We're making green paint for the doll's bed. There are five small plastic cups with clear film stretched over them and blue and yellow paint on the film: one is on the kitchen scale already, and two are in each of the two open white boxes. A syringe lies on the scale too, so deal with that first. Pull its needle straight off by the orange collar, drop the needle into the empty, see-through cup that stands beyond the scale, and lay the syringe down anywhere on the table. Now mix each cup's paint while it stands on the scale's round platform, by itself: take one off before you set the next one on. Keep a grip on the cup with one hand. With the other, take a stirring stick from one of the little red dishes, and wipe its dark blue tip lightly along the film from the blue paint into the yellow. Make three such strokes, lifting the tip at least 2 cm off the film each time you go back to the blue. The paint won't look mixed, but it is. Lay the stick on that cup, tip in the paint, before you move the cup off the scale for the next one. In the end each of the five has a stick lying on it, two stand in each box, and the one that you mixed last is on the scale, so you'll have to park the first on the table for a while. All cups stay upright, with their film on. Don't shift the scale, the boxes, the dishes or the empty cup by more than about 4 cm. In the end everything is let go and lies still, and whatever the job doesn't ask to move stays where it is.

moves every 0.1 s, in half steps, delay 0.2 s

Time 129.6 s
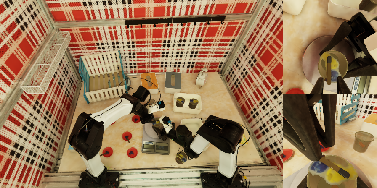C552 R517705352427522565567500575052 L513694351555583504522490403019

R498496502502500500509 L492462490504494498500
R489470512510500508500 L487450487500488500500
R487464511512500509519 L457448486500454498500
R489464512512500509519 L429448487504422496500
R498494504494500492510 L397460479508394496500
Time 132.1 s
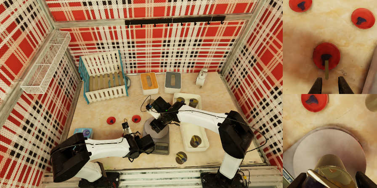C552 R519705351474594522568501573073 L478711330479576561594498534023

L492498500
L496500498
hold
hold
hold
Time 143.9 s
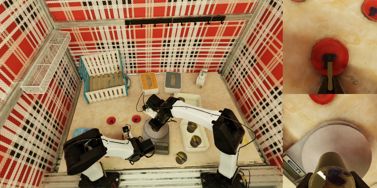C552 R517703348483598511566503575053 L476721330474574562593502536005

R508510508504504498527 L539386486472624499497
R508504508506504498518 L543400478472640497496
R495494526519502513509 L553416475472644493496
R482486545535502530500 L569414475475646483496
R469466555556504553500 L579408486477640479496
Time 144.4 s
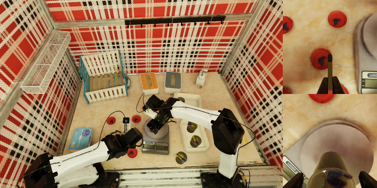C552 R517705348483598511566503575083 L478700331509580560599498488005

R455430566575504574500 L582408492481636475496
R451396568592504593500 L584426506481630479496
R447374570601504605500 L579442516483622481496
R457366558603506609500 L577462524481620485496
R468356546607506613500 L573472528479616487496
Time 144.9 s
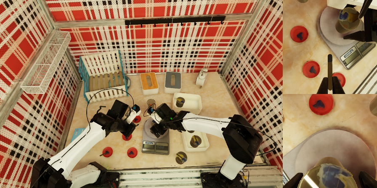C552 R517708349459585533566502575083 L487686336544586524568486428005

R483364529601504609500 L571486529476612491496
R499366516599504607500 L567496529474606495496
R512436505572504580489 L558508533482572493496
R526510491546504550489 L552516535490540490496
R529510489532506536494 L534504506493518488496
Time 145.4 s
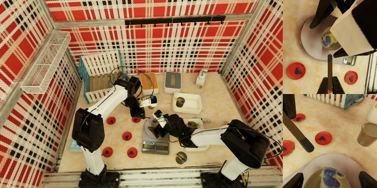C552 R514703353433547558565500576081 L500686352543589483513475404005

R518474499527506529500 L522490497495508488496
R508448508521506523500 L516482491495504488496
R508456508513506517500 L516482491495502488496
R508460506511506515500 L516484491495502488496
R508466506509506512500 L516484491495502488496
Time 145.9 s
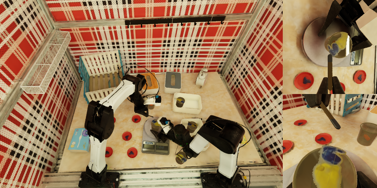C552 R516709351428531562565500576073 L504689356540589477502474404005

R510468506509506512500 L516486491495502488496
R508470506510504510500 L514488493496502490496
R504472506508504510500 L510494494496500494496
R502478506506504508500 L504496498
R502486504504502504500
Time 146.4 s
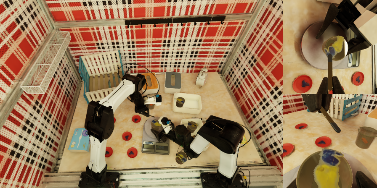C552 R517707351427527563565500576073 L505688355544586475500472404005

R502494502
hold
L498504502
L498504502
hold
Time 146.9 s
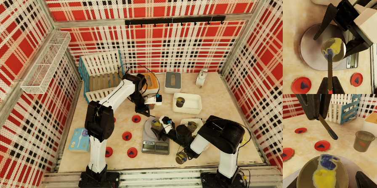C552 R517705352427523565566500575073 L506687355545585474499471404005

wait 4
R500500500500500500482 L500514498498500502496
R500500500500500500482 L500526496494502504496
R500500500500500500483 L500540498490500506496
R500500500500500500491 L498550500488500507496
R500502500500500500495 L500546500488500507496
R500504500500500500495 L500538500490500506496
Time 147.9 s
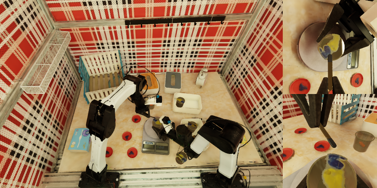C552 R517705352427523565566500575052 L506691355543585471500468405005

R500504500500500500495 L506522494496504504496
R500504500500500500505 L513510489500506502496
L525510479500510502496
L536510470500514502496
L536510470500516502496
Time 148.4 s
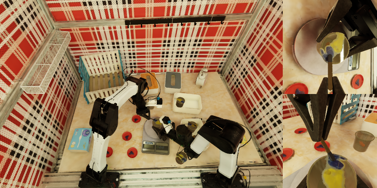C552 R517705352427523565567500575052 L507695354542584466500463407005

L529510475500514502496
L515484487508508498496
L504456492514504495496
L488436503520498493496
L473418513525494489496
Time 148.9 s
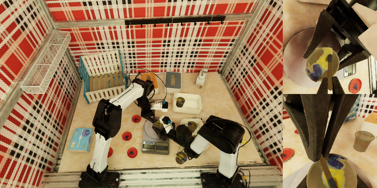C552 R517705352427523565567500575052 L513695350540584463492463407005

L461446524516488495496
L452486532506484500496
L457532528494486508496
L469558519485492511496
L484562507485496511496
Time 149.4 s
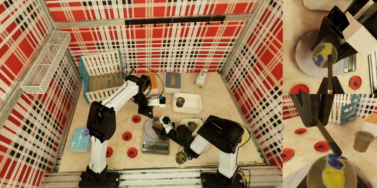C552 R517705352427522565567500575052 L509687353545585472495471404005

L490556504487498511496
L496528498496502506496
L504512492500504504496
L517510483500508504496
L525510475502512504496
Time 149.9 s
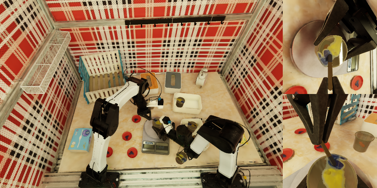C552 R517705352427522565567500575052 L508695354542584466499463407005

L531510471502514504496
L529510473502514504496
L513482487508508500496
L500456496516504497496
L486436509520496493496
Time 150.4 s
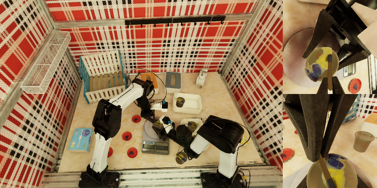C552 R517705352427522565567500575052 L513695349540584463492463407005

L473418519525492489496
L461444528518488495496
L450482534508484500496
L457528530494486508496
L469552521487490511496
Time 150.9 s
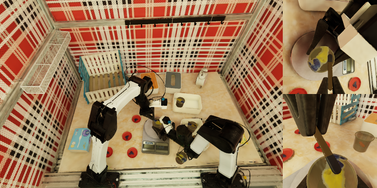C552 R517705352427522565567500575052 L511687351544585470493470405005

L484560509485496511496
L490554504487498511496
L496528498496502508496
L504510492500504504496
L517508483502510504496
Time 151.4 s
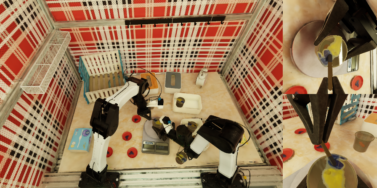C552 R517705352427522565567500575052 L508695354542584466499463407005

L525508477502512504496
L529508471502514504496
L527508475502514504496
L513492489506508502496
L502476496510504498496
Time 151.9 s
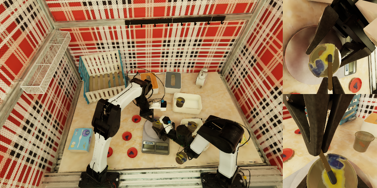C552 R517705352427523565567500575052 L512695350541584464494463407005

L498476504510502498496
L500476510512500499496
L500476510512500499496
L500478510510500498496
L498478508510500498496
L498480508510500498496
L498480506510502500496
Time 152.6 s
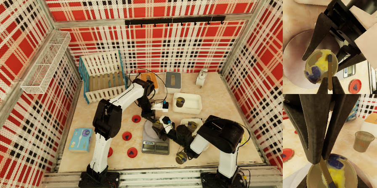C552 R517705352427523565567500575052 L513695349540584463492463407005

L498480506510502500496
L498480506510500498496
L498482502506500498496
L498488500
hold
L500506500
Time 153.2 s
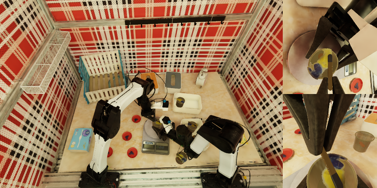C552 R517705352427523565567500575052 L513692350541585467491468406005

L500506500
L500506498
L500506498
L500506498
L500506498
L500506498
L500504498
L500504498
L500514500498500502496
L502522500496500504496
L502526500494500504496
L502530500492500506496
L502526500494502504514
L502518500496502504506
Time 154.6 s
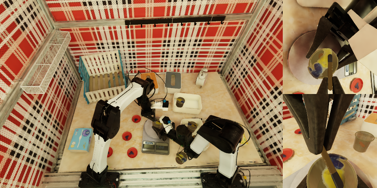C552 R517705352427523565567500575052 L513693350540585467491467406005

L502508500498500502514
L502502500500500500508
L500496500502500500506
L500488500
R500500500500500500514 L500474498506500496500
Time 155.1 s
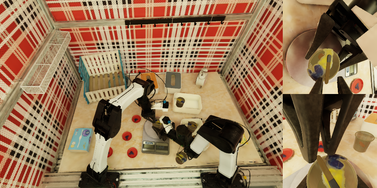C552 R517705352427523565567500575052 L513694350540585465492466406020

R500500500 L500458498510500494500
R500498500500500500509 L494444492508500496500
R498480502504500504500 L487434485504498498500
R496472502508500506518 L461436478508494498500
R496470504508500506518 L435440473514490499500
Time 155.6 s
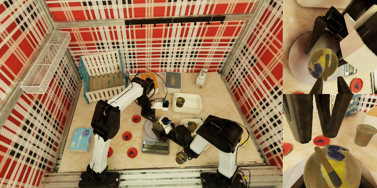C552 R518709351428528564567501575065 L513691350541585467491468406020

R504500496489500487510 L400452455518484499500
R515532489471500469500 L374464456522478499500
R531554471449500443500 L358480449522474501500
R546578458430500423500 L358490445520476503500
R559568449418500410500 L359494437518478505500
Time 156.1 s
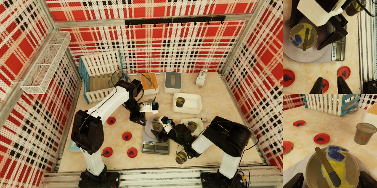C552 R518708351430536562567501575082 L497683340543587476500474404020

R569560439413500404500 L361496429518480507500
R569540439411500402500 L362498421516482507505
R565512441413500402500 L362498409514486507505
R552492452420500412500 L366514415514490507500
R544496458426498418500 L372528420516496507500
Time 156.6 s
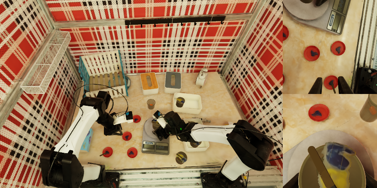C552 R520709349452577542567501574082 L467681326544590496521486403024

R525508475447498439490 L384568446519494513500
R504510492466498462490 L395598471525492517500
R506512490479498477494 L420624494525486517500
R508510490487498485500 L431630517525480519500
R513510483490498490500 L468602508514484511500
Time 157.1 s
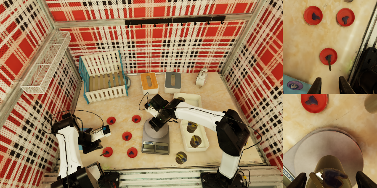C552 R518703353478596519568501574074 L443693314539591513540496409025

R511510485492498492500 L492572494502488502500
R507508488494498492500 L498534496500492500500
R506508490494500494500 L496514500
R506506494494500494500 L494502504
R502504496 L494500502
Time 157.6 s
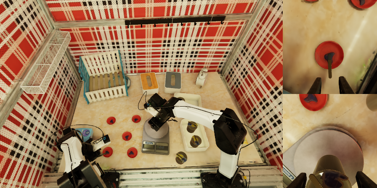C552 R518704352481597516568501574074 L441711312536591518547499412025

hold
hold
hold
hold
hold
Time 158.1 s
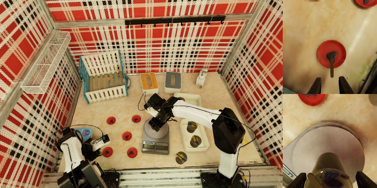C552 R519704351483598514568501574074 L440711312535591519549500413025

hold
R498500500502500500484
R498500500502500500484
R498500500500500500481
R498500500500500502489
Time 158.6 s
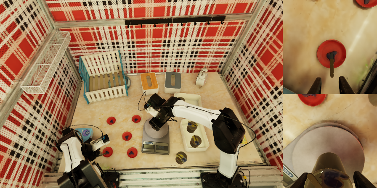C552 R519704352484598514568501574062 L440711312536591519549499413025

R502488496498500500494
R506476490496500498495
R520454495496494496495
R530438499494486496505
R561436523496474500500
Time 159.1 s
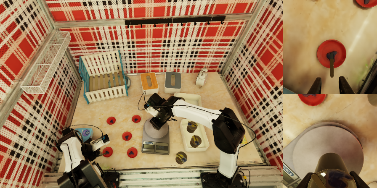C552 R519703351484598514567500574053 L440711312536591519549499413025

R586438544500464502500
R615450564500460504500
R621452570502454508500
R621456568502450508500
R621462562502448508500
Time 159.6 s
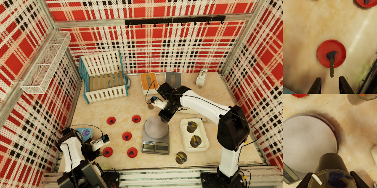C552 R533696361485598510557500582053 L440711312536591519549499413025

R619470556498448506500
R620484554494448506500
R620498550488452503500
R622504546486454505500
R610510545490462506500
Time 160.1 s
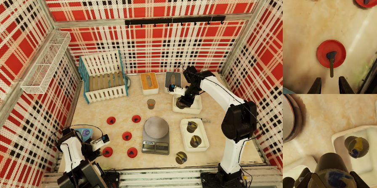C552 R560689380481598510538498593053 L440711312536591519549499413025

R600518545492470506500
R566538537498480506500
R538556538504490506500
R513578527508496508500
R499596528510500508500
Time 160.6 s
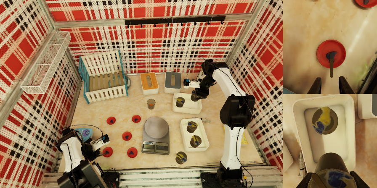C552 R582693394481598507524498597053 L440711312536591519549499413025

R496592508504502508500
R494570500500500506500
R494546490496500508500
R497532484492500508500
R497524482492502508500
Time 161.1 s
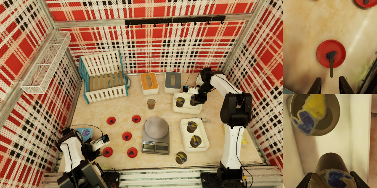C552 R583709396480598507524497597053 L440711312536591519549499413025

R495518482492502508500
R495516484492500506500
R495512484494500506500
R497512486494500508500
R499512486494502506500
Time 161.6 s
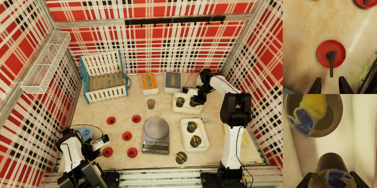C552 R583711395480598507524498597053 L440711312536591519549499413025

R497508488494502506500
R496506490496500504500
R498504494
R500504494
R502502496
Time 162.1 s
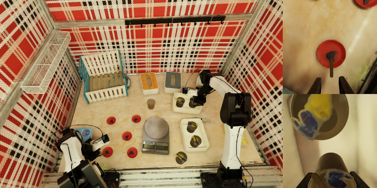C552 R582712394478597505524500597053 L440711312536591519549499413025

R502502496
hold
hold
hold
hold
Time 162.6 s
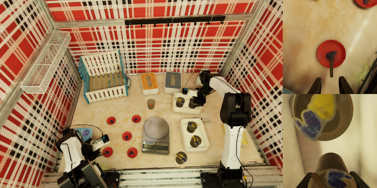C552 R582712393477597504524501597053 L440711312536591519549499413025

R502504502
R502510506
R502514504
R502518504
R500512504502500500514
R500510502
R500508502502500500505
R500500506
R500496510504500500507
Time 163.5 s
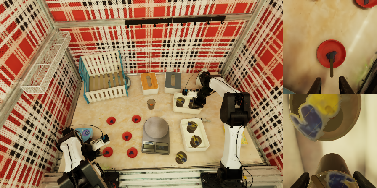C552 R582715392477597502524503597065 L440711312536591519549499413025

R500494508504500500509
R500490506504500500505
R502486506
R500470500500500500500
R500454496498500500500
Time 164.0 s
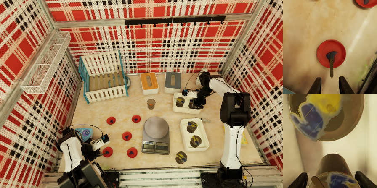C552 R582715392477597502524503597070 L440711312536591519549499413025

R492420490496498504500
R487396487496496508500
R452400502503494520500 L494514502504504502500
R419414518511490531500 L488530501508506506500
R382446528516486541500 L484548503508504506500
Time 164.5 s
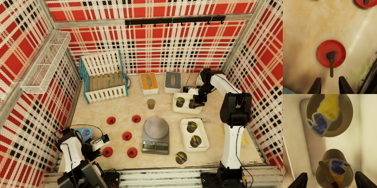C552 R581706392475597501524505597070 L440711312536591519549499413025

R356468537520484545500 L486562503508504506500
R383502524513486531500 L496554496502502502500
R423522516505490516500 L504544490498502500500
R465520510502496506500 L504526492
R486512509 L504518494
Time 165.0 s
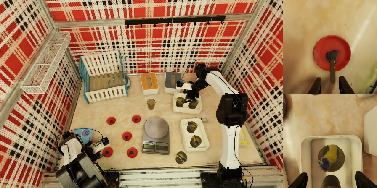C552 R563699396457590504514502599071 L438719311536591520550499413025

R490502508 L502512496
R490498508 L502512496
R490498508 L504512494
R492498508 L504510494
R494498506 L504508494
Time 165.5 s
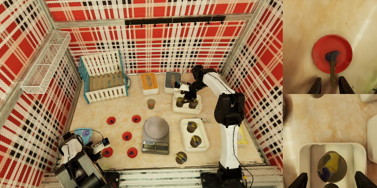C552 R561702396456590503513503599071 L438720311536591520550499413025

R496498504 L502504496
R496500502 L500504498
hold
hold
hold
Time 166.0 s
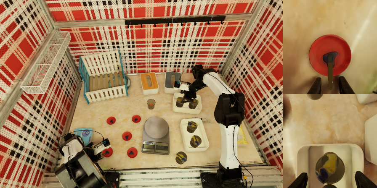C552 R561701397455589505514502599071 L439721310536591520550499413025

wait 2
R498514506504500500500
R495530512508500500500
R495546512508500500500
R495550516510500500500
R495540514508500500500
